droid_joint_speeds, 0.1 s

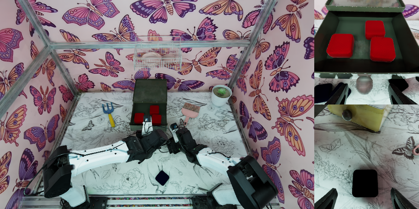R joints 31 78 30 2 4 3, 300 -135 74, 62 31 -72, 44 -90 0, 82. L joints -62 96 70 -28 -46 -45, 294 0 190, 83 -3 -56, -3 -100 2, 60. Camera -119 -44 907, 64 0 -77, -1 -100 -1

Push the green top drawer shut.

[0.00, 0.00, 0.00, -0.01, 0.00, 0.00, 0.11, 0.44, 0.41, 0.38, 0.23, 0.29, 0.46, 0.36]
